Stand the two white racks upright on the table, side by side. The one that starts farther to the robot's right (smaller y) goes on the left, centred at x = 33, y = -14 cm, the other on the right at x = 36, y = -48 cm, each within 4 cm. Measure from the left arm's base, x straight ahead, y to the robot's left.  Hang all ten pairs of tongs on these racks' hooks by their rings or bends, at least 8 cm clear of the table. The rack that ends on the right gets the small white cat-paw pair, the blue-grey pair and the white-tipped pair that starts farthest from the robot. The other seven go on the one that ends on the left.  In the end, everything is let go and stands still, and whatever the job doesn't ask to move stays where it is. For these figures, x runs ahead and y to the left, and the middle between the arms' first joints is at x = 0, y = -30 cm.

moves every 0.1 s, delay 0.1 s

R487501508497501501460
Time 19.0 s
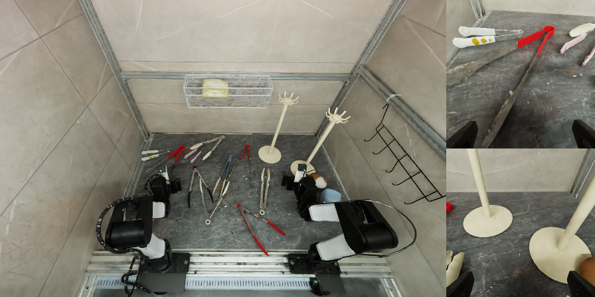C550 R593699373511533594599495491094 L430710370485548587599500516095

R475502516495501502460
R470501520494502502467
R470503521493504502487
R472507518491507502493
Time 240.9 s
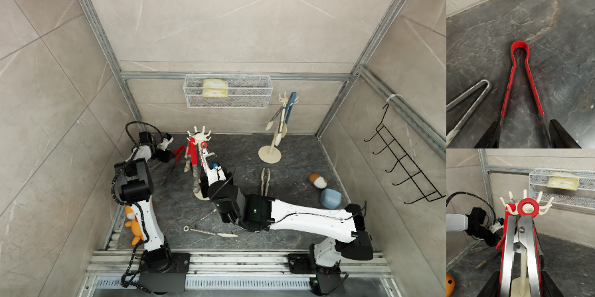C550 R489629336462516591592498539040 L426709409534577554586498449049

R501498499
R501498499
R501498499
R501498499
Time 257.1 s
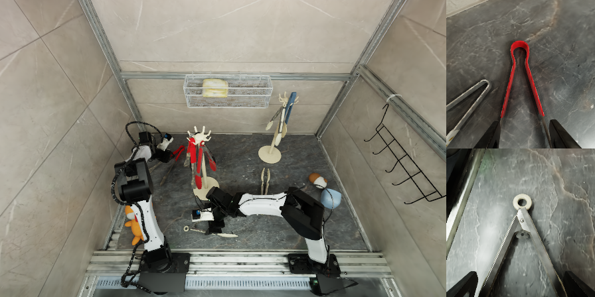C550 R481718314441579485479502598086 L426709409534577554586498449049

R486505502503503503500
R487506502502503502500
R487506502502502501500
R488507501502502501500
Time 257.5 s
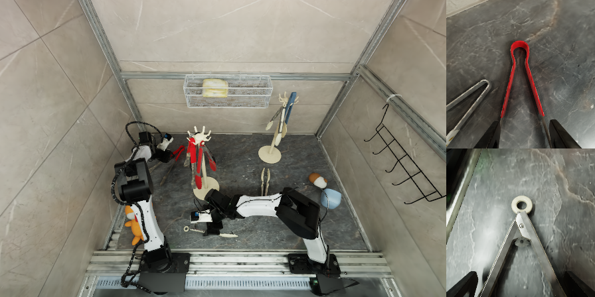C550 R479720313440578485479502598087 L426709409534577554586498449049

R488506501502502501500
R490504501502502501500
R492503501502502500500
R494502502502502500500
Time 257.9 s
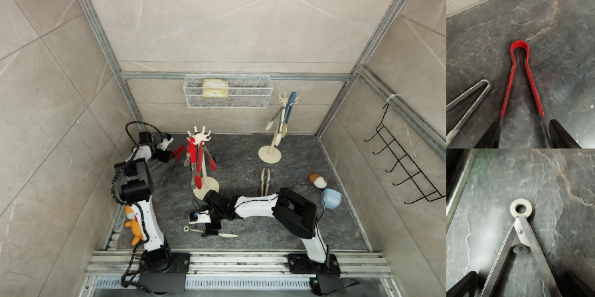C550 R477722313439578485479502598087 L426709409534577554586498449049

R494501502502502500500
R494501501502502500500
R494501501502502500500
R495501502502502500500
R496500502
R498500502
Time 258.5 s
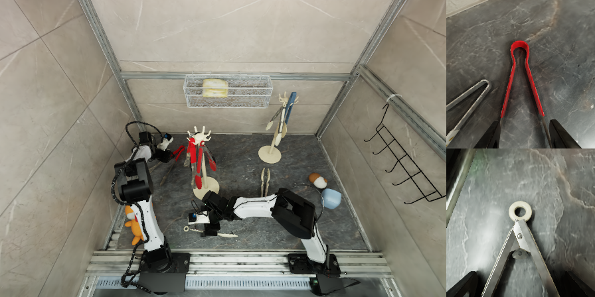C550 R476722313439578487479501598087 L426709409534577554586498449049

hold
hold
R500499501500500500460
R500500500500500500460
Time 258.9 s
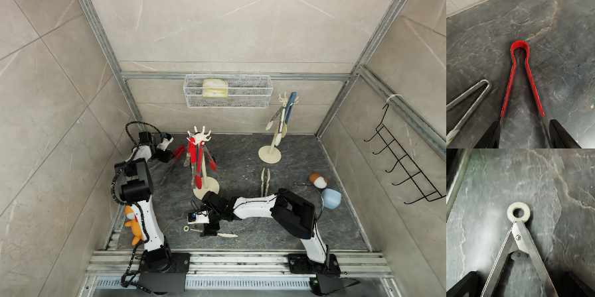C550 R476722314439578488480500598078 L426709409534577554586498449049

R501501500500500500460
R503502499500500499460
R503502499500500499460
R503502498499500499465
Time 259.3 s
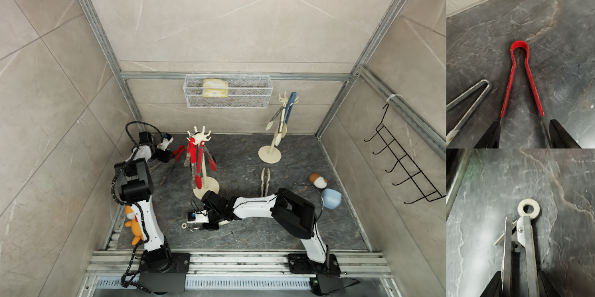C550 R475721314438578489481499598036 L426709409534577554586498449049

R503502498499500499465
R503502498499500499465
R503502498
R503502498
R503502498
R503502498
R503502498
R503502498
R503502498
R503502498
R507489499
R511475500
R516456501499500500490
R517437503500501504490
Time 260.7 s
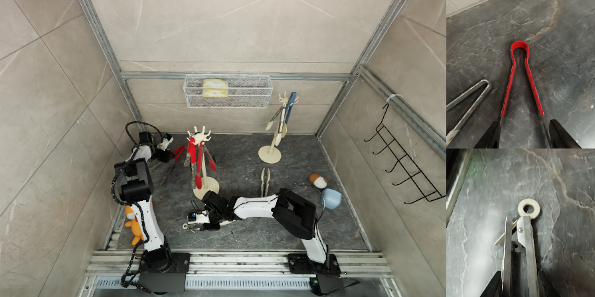C550 R477721313440579487481501598036 L426709409534577554586498449049

R516420510501503511490
R516413514502504516490
R518414516501505519490
R519419516500506519490
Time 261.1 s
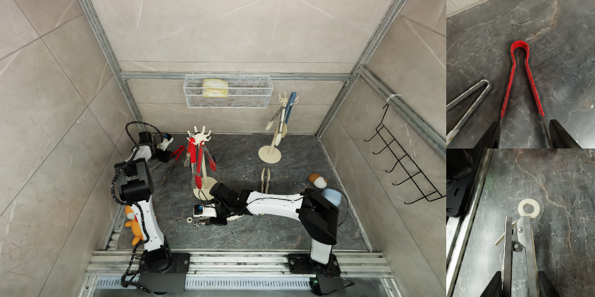C550 R484702315436576491485499599035 L426709409534577554586498449049

R520422517500506520490
R520421519500506520490
R521420521501506521490
R521419521501506521490
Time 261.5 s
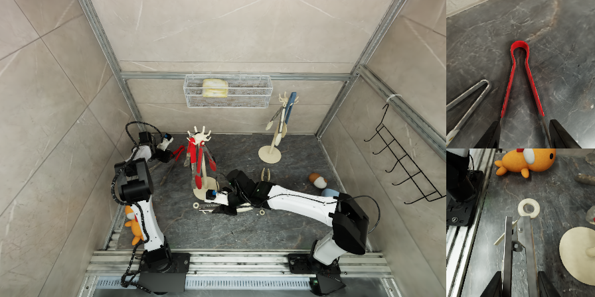C550 R492683322425566497494498600035 L426709409534577554586498449049

R523420521502506522490
R523420521502506522490
R524419522503507522490
R524417522504507522490
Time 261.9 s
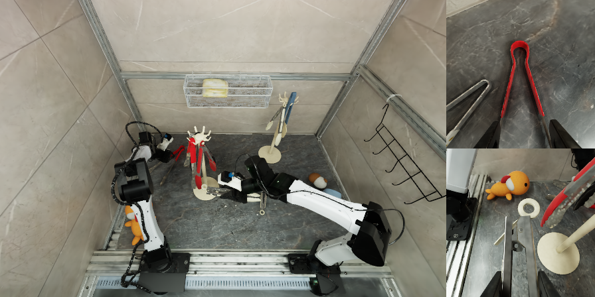C550 R501666330416553506506498600035 L426709409534577554586498449049

R523413523505508523490
R514425514506505519490
R514422515507505520490
R513422517508506520490
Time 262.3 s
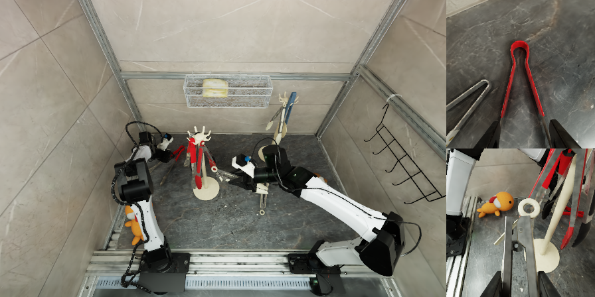C550 R509652337411543515517500599035 L426709409534577554586498449049

R510430515509505518490
R511425517510507519490
R506429516510506518490
R504429521510508519490
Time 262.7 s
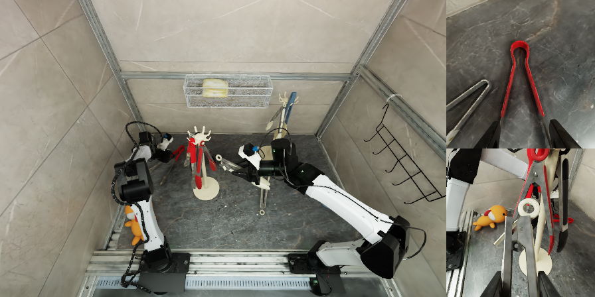C550 R512643343409535522524503597035 L426709409534577554586498449049

R497437521511508518490
R491449520510508515490
R490458518509507512490
R490463516509505510490
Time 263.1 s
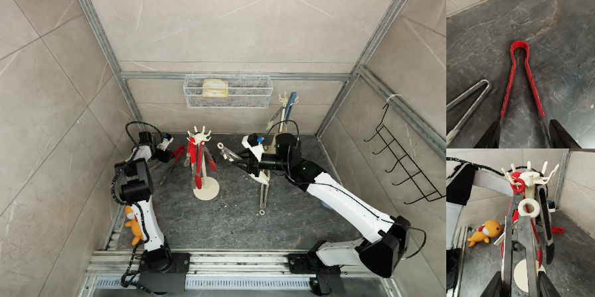C550 R511636348408527529531505595035 L426709409534577554586498449049

R490463510510503510490
R490461507511502510490
R490462506511502509490
R491462506511502509490
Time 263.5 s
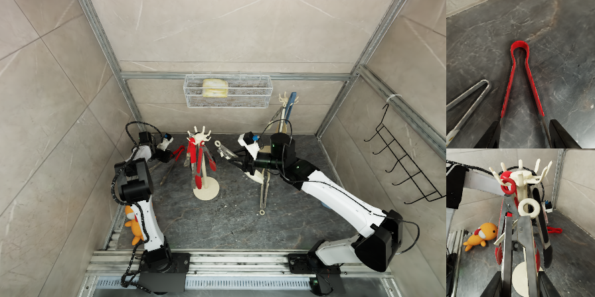C550 R508638351409526531534507594035 L426709409534577554586498449049

R491463507511502509490
R492462506511501509490
R494461505511501509490
R497459504511501509490
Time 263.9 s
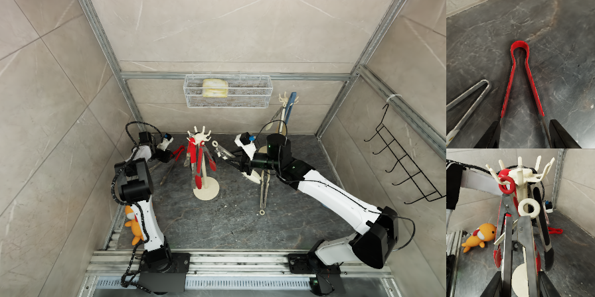C550 R506639352409527531534507594035 L426709409534577554586498449049

R498458503512501509490
R498458503511501509490
R499459503511501509490
R499463502510501508490
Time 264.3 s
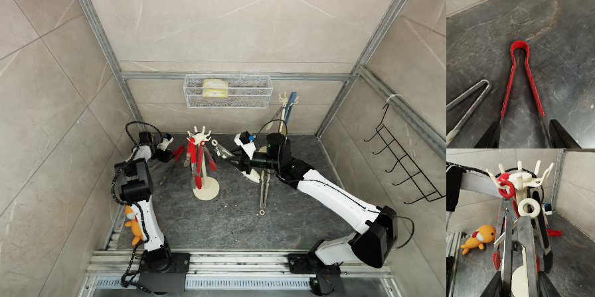C550 R505636352408524532534505594035 L426709409534577554586498449049

R500476501507501505490
R501487499504500503490
R501493499
R502496498
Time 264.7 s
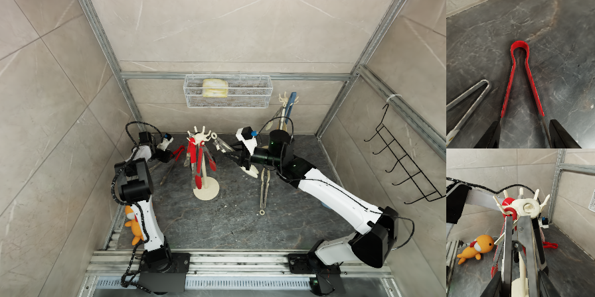C550 R505630353407517533534501594035 L426709409534577554586498449049

R502497498
R502498499
R502498499
hold
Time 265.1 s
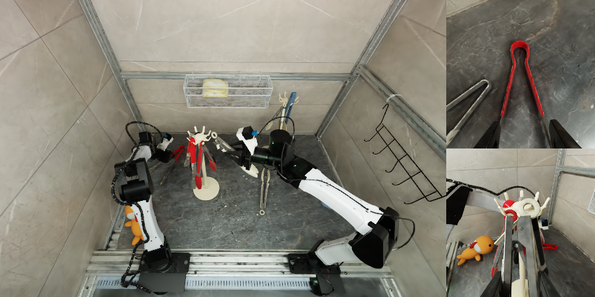C550 R505629353407516533534500594035 L426709409534577554586498449049

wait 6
R498502499
R495503498
R494503498
R492504497
R493505498500499500490
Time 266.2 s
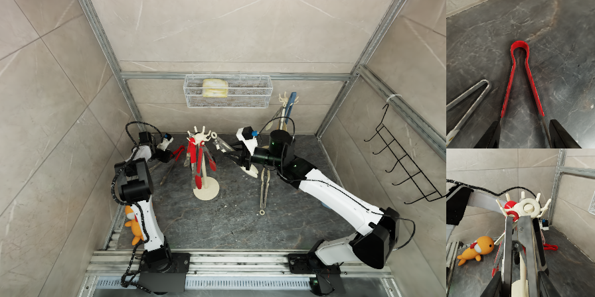C550 R504628352407516533534500594035 L426709409534577554586498449049

R494505500
R495505501
R495505502
R495506502
R495506502
R495506502
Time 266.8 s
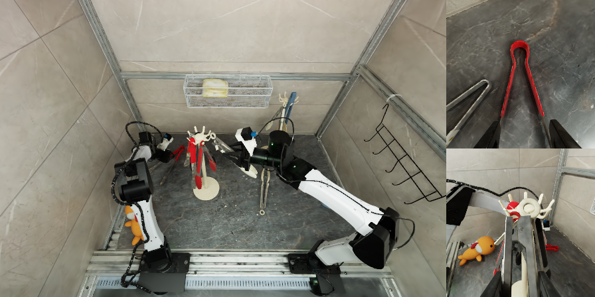C550 R504628351407516533533500594035 L426709409534577554586498449049

R496506502
R497508502
R498508502
R499506501
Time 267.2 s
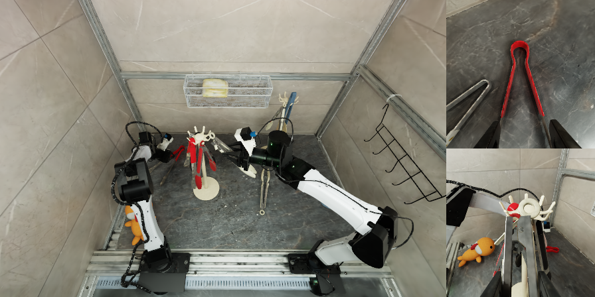C550 R503628352407515533533499594035 L426709409534577554586498449049

R499505500
R500504500
R500504500
R500504500
R500503500
R500502500
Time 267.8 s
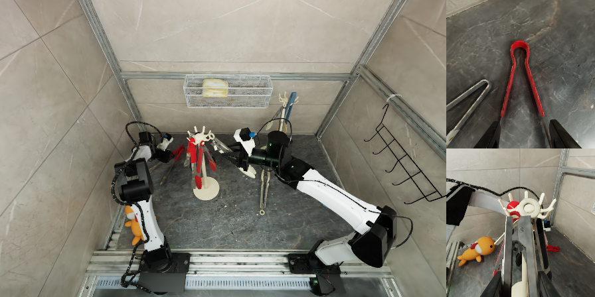C550 R502629352407515533533500594035 L426709409534577554586498449049

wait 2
R499501500
R498502500
R498503501
R498503501
R498502501
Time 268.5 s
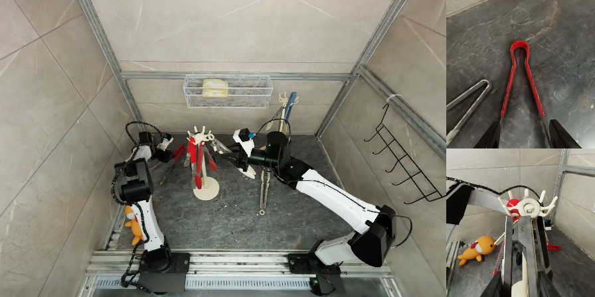C550 R502630352407516532533500594035 L426709409534577554586498449049

R498502501
R498502501
R498503501
R498503501
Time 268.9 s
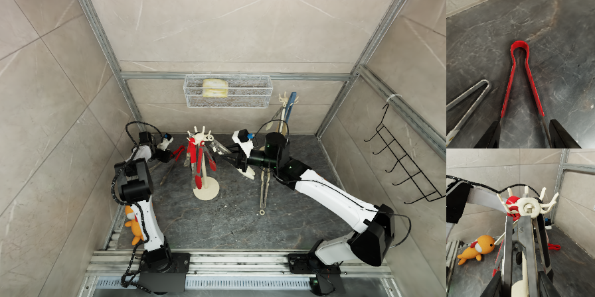C550 R501632352407516532533500594035 L426709409534577554586498449049

R497503501
R497502501
R497503501
R498503501
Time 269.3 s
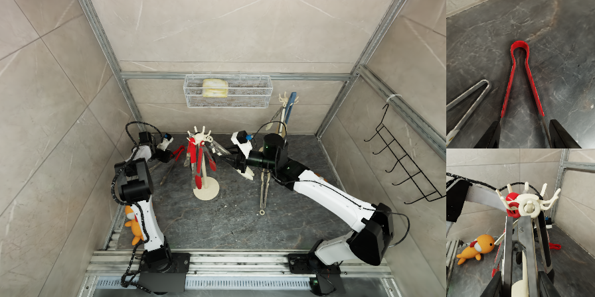C550 R501634352407517532533500594035 L426709409534577554586498449049

R498503502
hold
hold
R500498500
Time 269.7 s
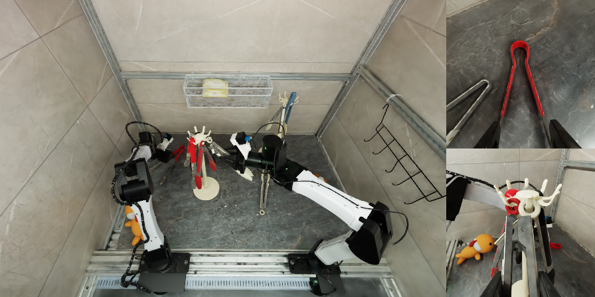C550 R500635353407517532533500594035 L426709409534577554586498449049

R500497500
R500498500
hold
hold
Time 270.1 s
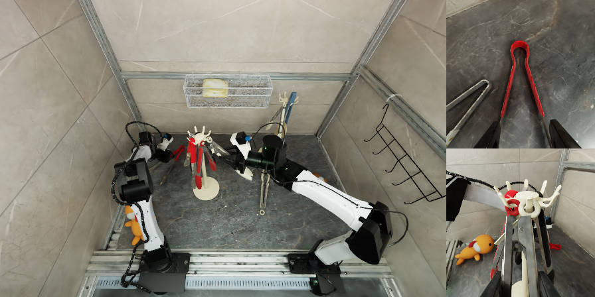C550 R500635353407516533533500594035 L426709409534577554586498449049

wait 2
R500500500
R499502500500500502490
R498503500501500505490
R497504501502500507490
R496502501503500509490
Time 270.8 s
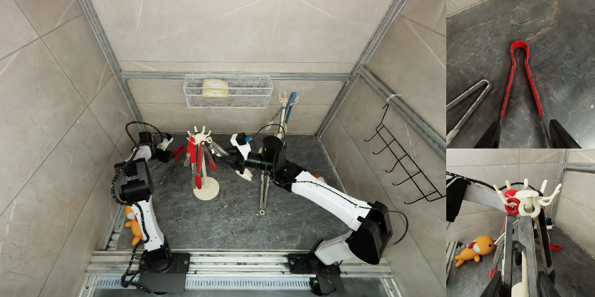C550 R500636353406514533533500594035 L426709409534577554586498449049

R496501502504500510490
R495501502504500510490
R495500503504500510490
R495500503503500510490
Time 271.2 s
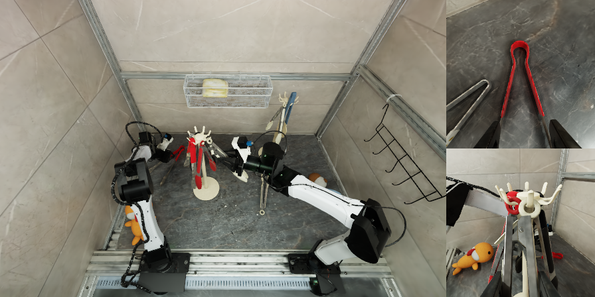C550 R499637353406504533533500594035 L426709409534577554586498449049

R496500503503500510490
R496500503503500511490
R496500503504500511490
R496499503504501511490
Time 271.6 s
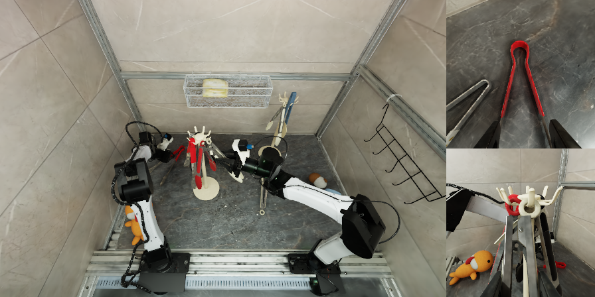C550 R497639353405494532532500595035 L426709409534577554586498449049

R496499503503501511490
R497499503503501511490
R497499503503501511490
R499498502503501508490
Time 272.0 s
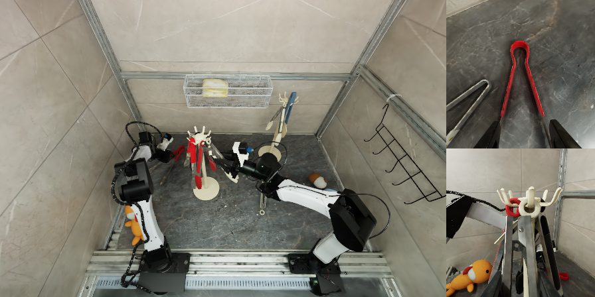C550 R495640354406484531532500595035 L426709409534577554586498449049

R500497502502501505490
R501497501
R501498502
R501500502
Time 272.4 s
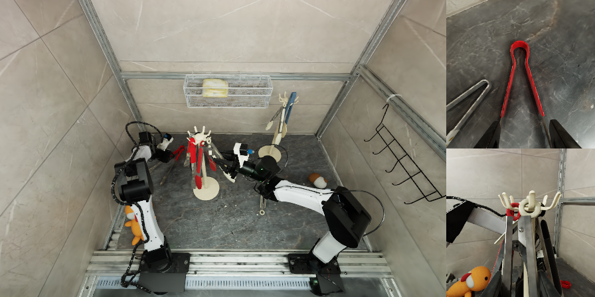C550 R495639354407478531531499595035 L426709409534577554586498449049

R500501502
R500502503
R500503502
R500503502
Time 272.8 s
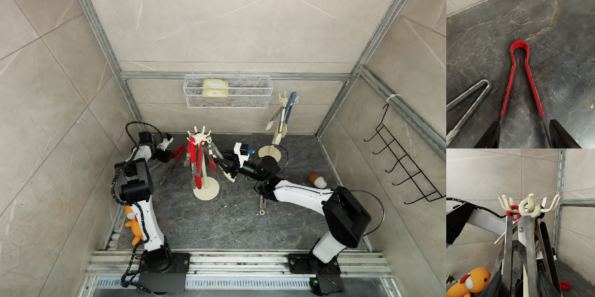C550 R495639354408477531532499595035 L426709409534577554586498449049

hold
hold
hold
hold
R500500500499500500540
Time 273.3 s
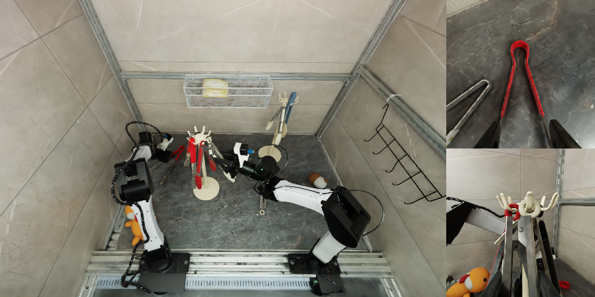C550 R495639355408478532532500595035 L426709409534577554586498449049

R500500500499500500540
R500500500500500500532
R499503499
R498504498
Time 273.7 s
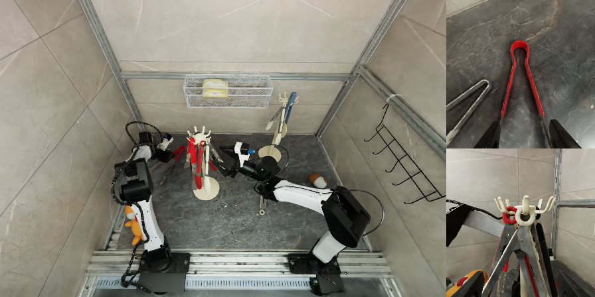C550 R495638355409476533534500594074 L426709409534577554586498449049

R498504498
R498504498
R499503499
R499503499
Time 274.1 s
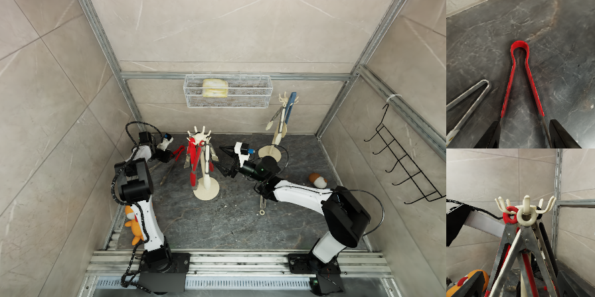C550 R495638355408476532533500594074 L426709409534577554586498449049

R499503500
R500502500
hold
hold
